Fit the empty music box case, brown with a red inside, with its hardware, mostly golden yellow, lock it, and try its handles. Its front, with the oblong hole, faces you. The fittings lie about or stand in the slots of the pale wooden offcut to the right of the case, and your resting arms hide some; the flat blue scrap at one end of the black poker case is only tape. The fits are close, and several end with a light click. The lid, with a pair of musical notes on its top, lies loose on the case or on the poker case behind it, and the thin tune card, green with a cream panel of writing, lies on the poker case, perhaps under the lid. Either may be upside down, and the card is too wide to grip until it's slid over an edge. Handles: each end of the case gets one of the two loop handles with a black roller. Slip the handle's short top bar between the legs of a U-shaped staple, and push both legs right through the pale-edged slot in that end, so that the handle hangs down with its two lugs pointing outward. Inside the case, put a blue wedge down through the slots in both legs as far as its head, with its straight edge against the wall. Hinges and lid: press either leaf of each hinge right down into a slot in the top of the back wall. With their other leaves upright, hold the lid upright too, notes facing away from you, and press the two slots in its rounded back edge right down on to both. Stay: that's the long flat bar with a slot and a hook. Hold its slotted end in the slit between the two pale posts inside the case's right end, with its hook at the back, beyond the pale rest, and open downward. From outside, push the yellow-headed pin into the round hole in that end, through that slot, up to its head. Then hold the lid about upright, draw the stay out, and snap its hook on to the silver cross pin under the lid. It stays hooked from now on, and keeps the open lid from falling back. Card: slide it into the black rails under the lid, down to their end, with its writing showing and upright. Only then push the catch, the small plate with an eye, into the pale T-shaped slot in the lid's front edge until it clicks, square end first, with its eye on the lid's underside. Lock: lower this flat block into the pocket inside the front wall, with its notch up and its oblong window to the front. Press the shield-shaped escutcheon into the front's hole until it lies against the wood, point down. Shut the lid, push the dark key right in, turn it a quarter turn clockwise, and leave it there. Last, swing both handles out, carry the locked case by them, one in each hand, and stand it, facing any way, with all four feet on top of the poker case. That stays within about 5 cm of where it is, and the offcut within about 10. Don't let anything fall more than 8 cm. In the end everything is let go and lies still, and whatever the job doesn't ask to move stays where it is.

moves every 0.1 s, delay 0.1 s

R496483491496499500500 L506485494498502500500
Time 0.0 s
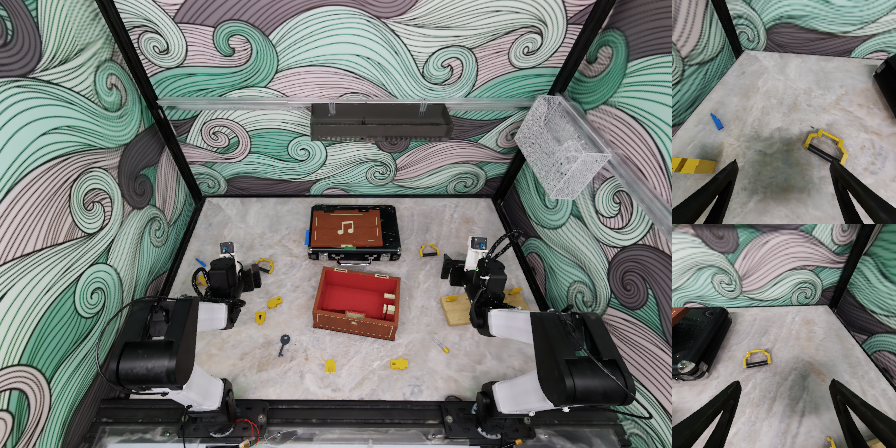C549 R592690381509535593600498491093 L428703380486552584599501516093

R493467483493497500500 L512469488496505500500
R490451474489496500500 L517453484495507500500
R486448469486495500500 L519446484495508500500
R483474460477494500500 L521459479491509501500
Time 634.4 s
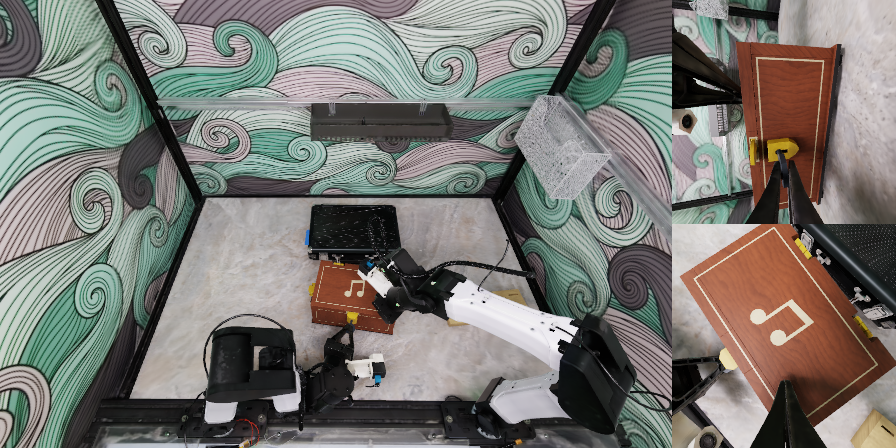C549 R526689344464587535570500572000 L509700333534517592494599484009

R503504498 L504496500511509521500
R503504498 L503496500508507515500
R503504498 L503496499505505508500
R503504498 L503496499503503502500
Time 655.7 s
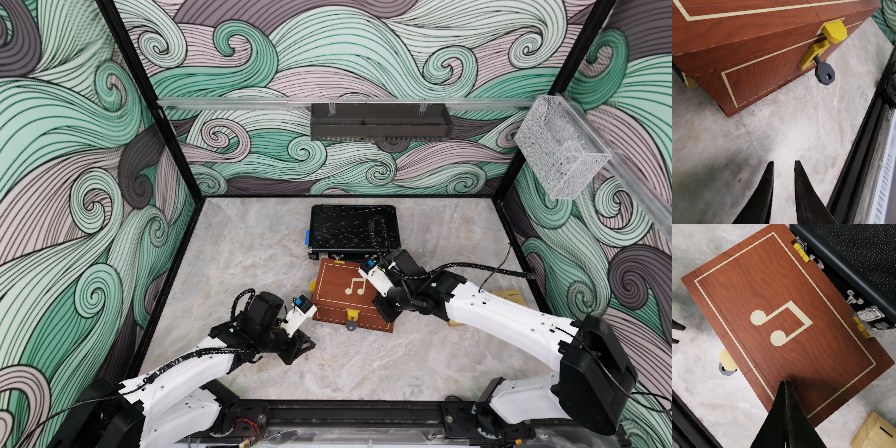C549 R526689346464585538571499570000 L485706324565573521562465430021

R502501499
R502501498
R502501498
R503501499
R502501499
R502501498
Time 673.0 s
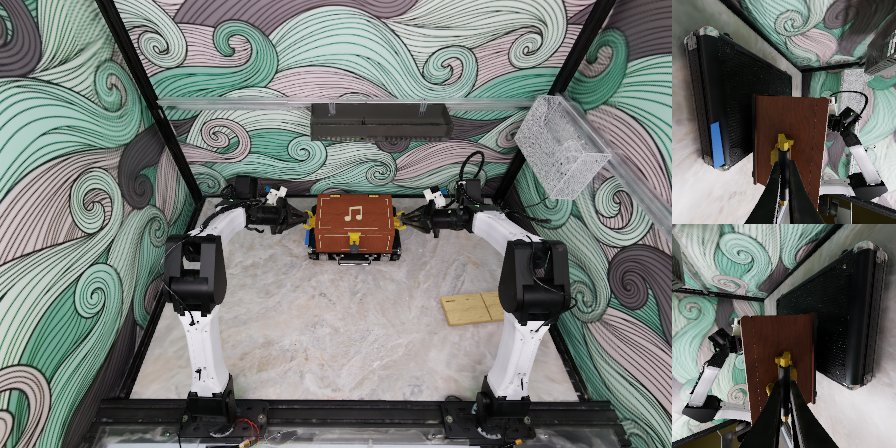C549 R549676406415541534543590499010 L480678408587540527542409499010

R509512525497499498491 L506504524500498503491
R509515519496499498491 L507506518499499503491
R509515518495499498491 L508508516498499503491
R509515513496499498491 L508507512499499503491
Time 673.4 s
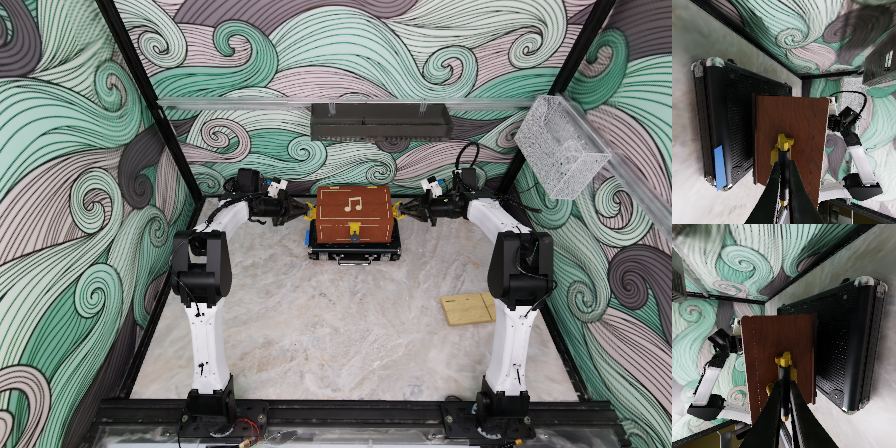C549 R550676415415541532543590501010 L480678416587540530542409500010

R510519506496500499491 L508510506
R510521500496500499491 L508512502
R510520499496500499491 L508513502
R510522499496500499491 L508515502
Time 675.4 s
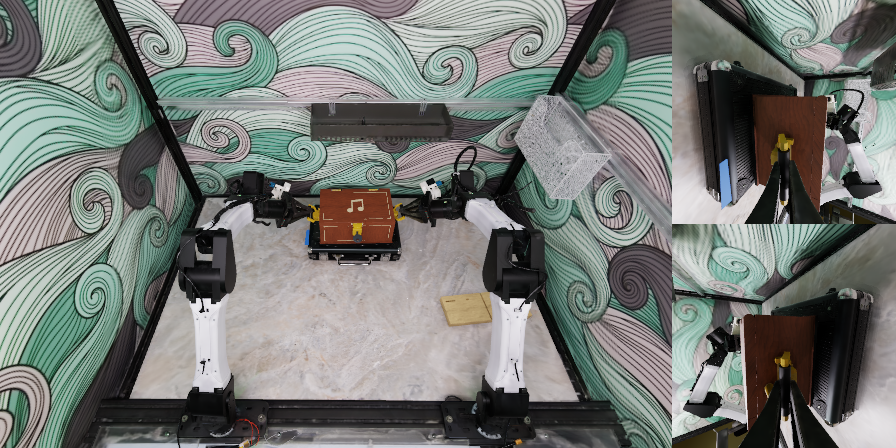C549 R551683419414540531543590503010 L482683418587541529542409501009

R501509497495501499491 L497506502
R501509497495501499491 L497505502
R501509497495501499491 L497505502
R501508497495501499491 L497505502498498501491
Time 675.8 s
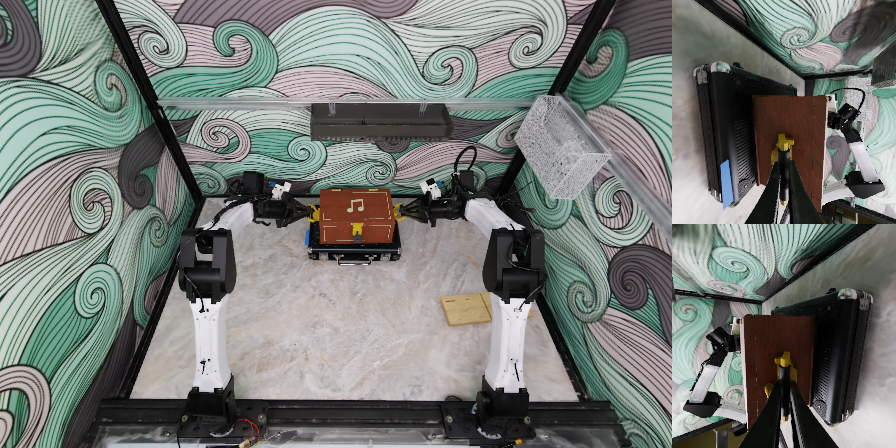C549 R551683419414540531543590503010 L482683418587541529543410499009

R501508497496501499491 L497505502498498501491
R501507498496501499491 L498505502498498501491
R501507498497501499491 L498505502
R501507498497501499491 L498505502
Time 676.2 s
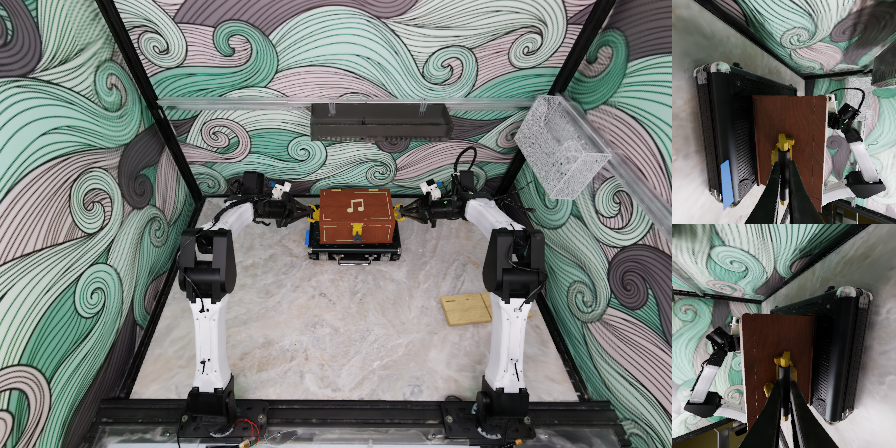C549 R551683418414541530543590501010 L482683418587541529543410499009

R501506498497501499491 L498504502
R500505499 L498504502
R500504499 L498504501
R500503499 L498504501
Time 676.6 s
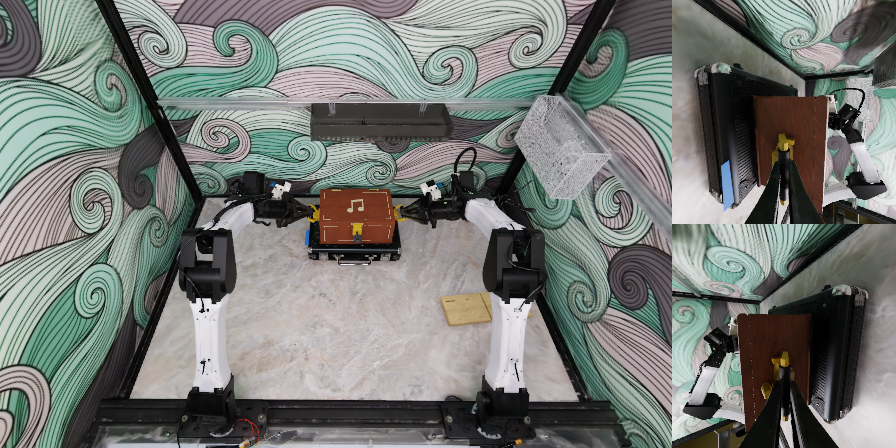C549 R552684418415542530544590500010 L482684418586541529543410499009

R499503499 L498503501
R499502499 L498502500
L498501500
L498500500
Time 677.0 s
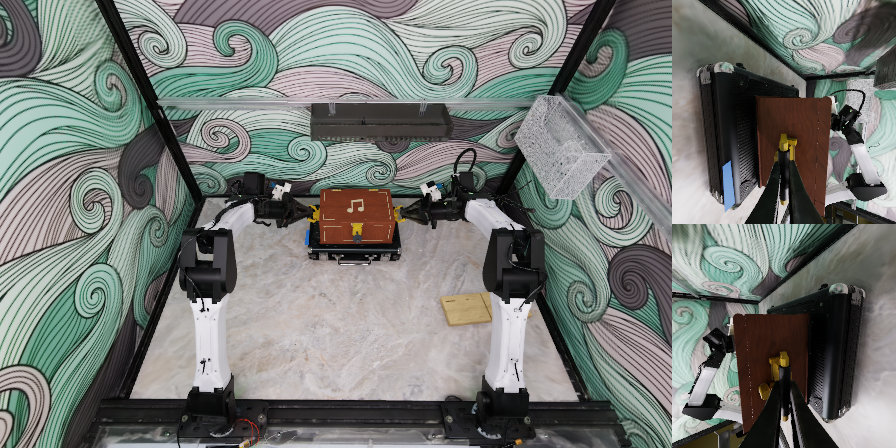C549 R552684418415543530545589499010 L482684418586542529543410500010

L498500500
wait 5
R500499500501500500514 L499500500500500500514
R500499500501500500511 L499500500500500500511
R501504501501500500509 L499505500500500500509
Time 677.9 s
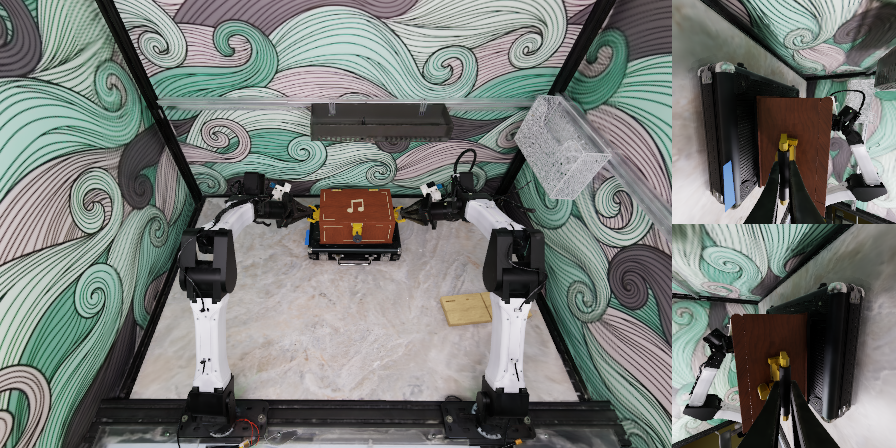C549 R552685418415543530544590497016 L482685418586542529544410501016

R502506503 L498510499
R500510503 L501514499
R498513503503499500500 L503519498
R502510503504499500500 L499518498
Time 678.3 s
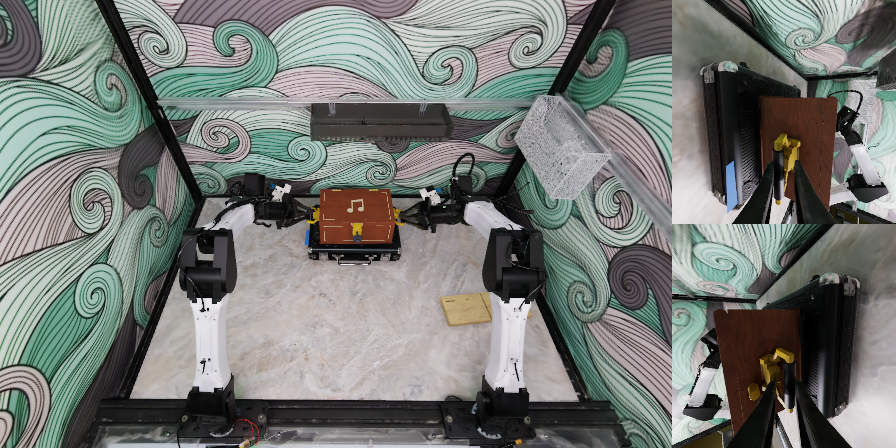C549 R552689416415544528544590495021 L482686418586542529544410501021

R506505504505500500500 L494515498
R514495502506500500500 L487506495
R521487500507500499500 L482499492
R525475499508500499500 L476486491
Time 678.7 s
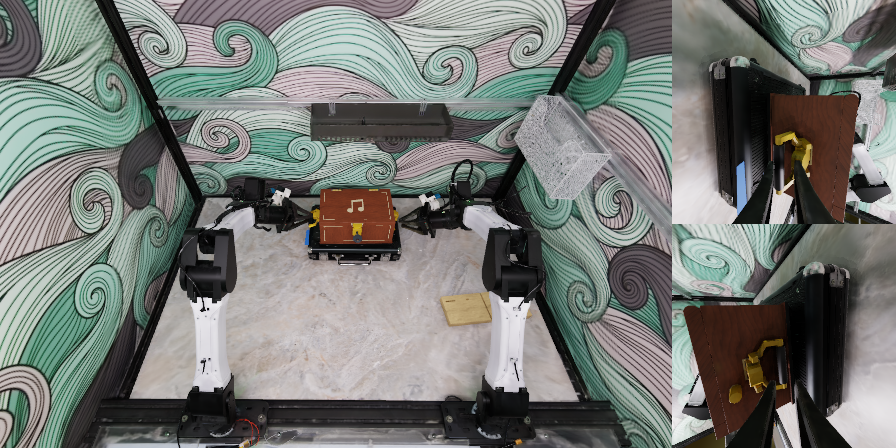C549 R553692415414544527544590493021 L480690417585543529544410502021

R525465496507499499500 L475474489
R522454495507498499500 L478462486502503499500
R520443495509498499500 L481448486504504498500
R513450496510498499500 L489448489507504498500
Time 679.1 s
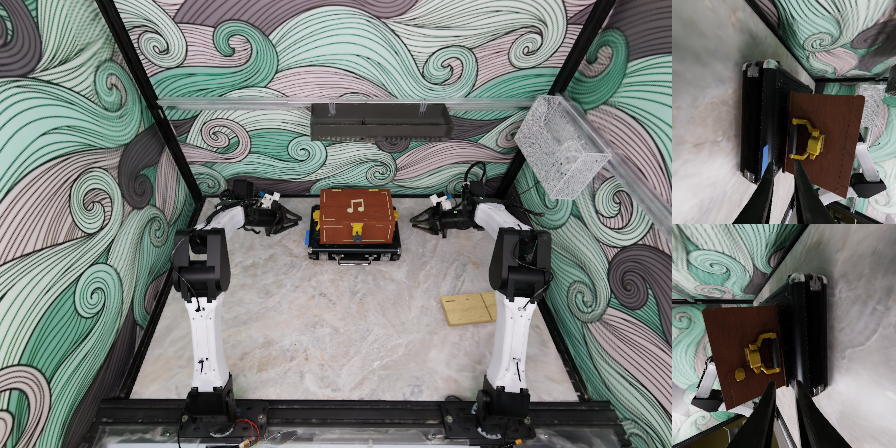C549 R561690414415544528543590490021 L472691416584546529546412508021

R507461496509498499500 L496456491507504497500
R502470498508498499500 L501468492506504497500
R501474501508498499500 L503477493504503497500
R500474502509499498500 L503477495505503497500
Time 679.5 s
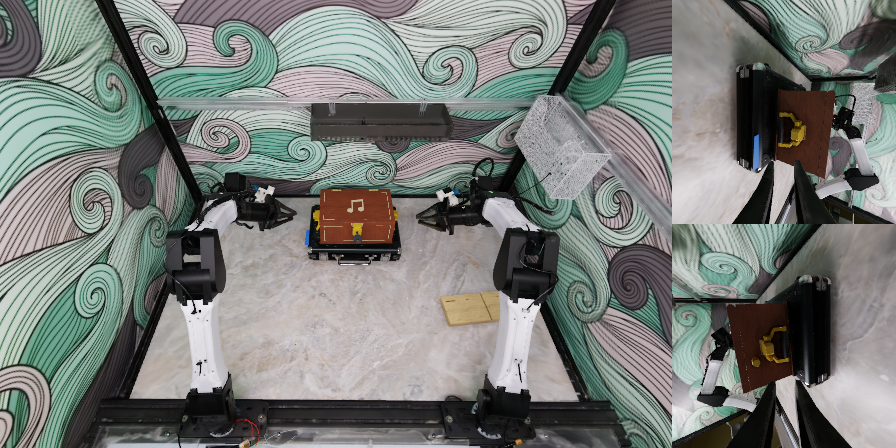C549 R564685412414544527543590491021 L469684415584546529546411506021

R500474503510499498500 L503477496505503497500
R500477503509499499500 L502479496505503498500
R501482503507499499500 L501482498504502499500
R501490503505500499500 L500488499503501499500
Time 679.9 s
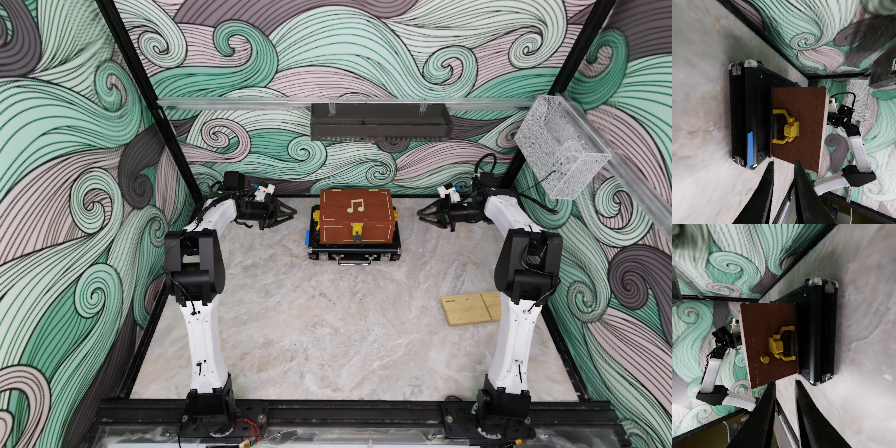C549 R564680413414543529544590496021 L470681414586543528544410503021

R500498501 L500495500
hold
R500504500 L499504501
R501505499 L499505501
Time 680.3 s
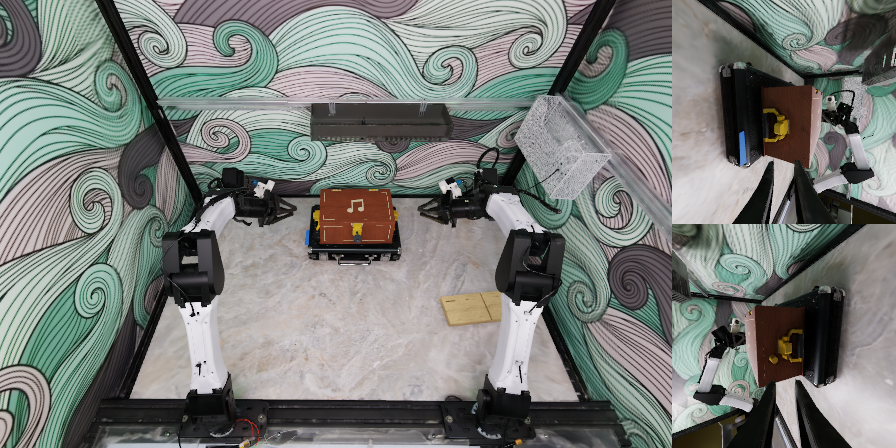C549 R564677413415542531544590500021 L470677413586542529544410500021

R501505499 L499504501
R500504499 L499504501
R500503500 L499504501
L499504501
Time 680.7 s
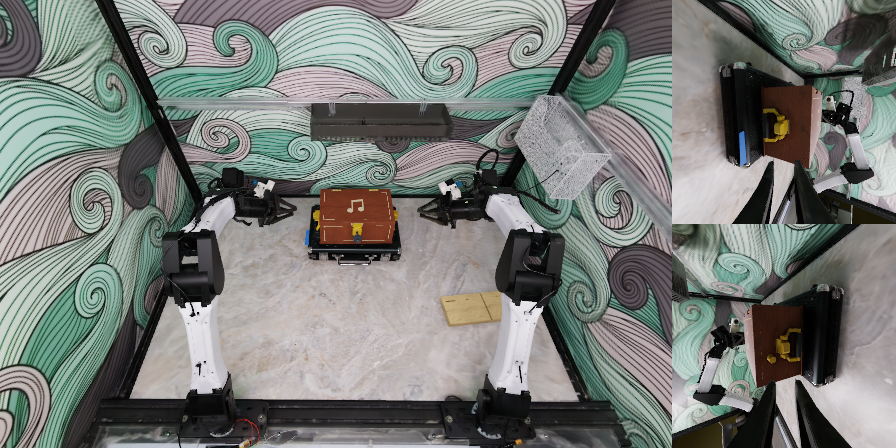C549 R564678413415542530544590499021 L470677413586542529544410500021

L499504501
L499504501
L499504500
L500504500
L500504500
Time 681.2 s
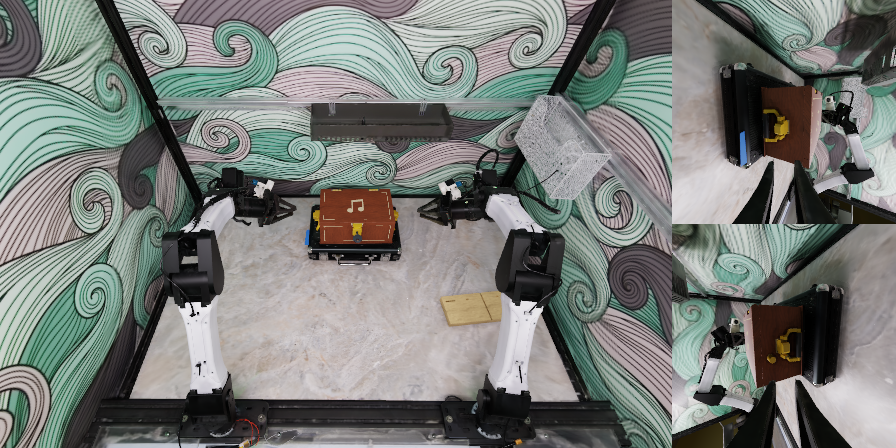C549 R564678413415542530544590499021 L470677414586542529544410500021

L500504500
L500504500
L500504500
L500504499
L500504499
L500504500
L500502500
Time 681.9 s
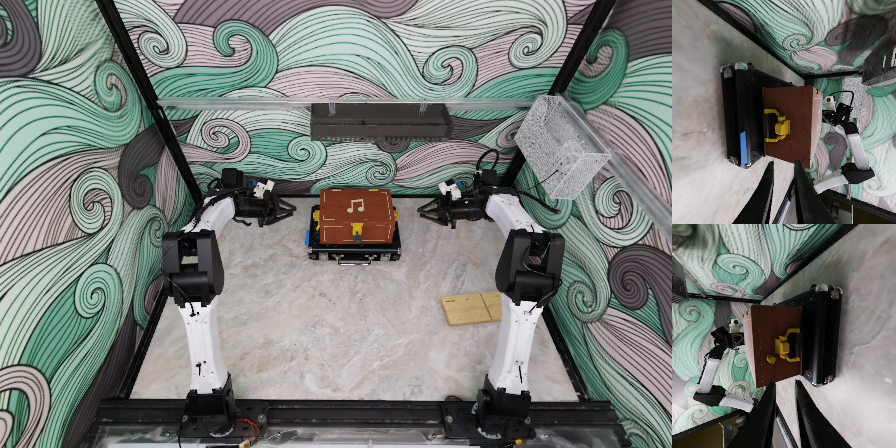C549 R564678413415543530544590499021 L470678414586542529544410500021

done
